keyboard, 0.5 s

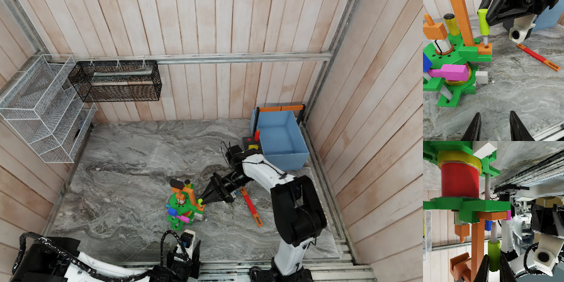R -48 732 338, -84 38 -38, 41 0 -91, 13. L -81 790 216, 28 42 86, 95 0 -31, 32. Camera 903, -2 78 63, 100 3 0

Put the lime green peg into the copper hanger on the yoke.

R> a1 w2 x13
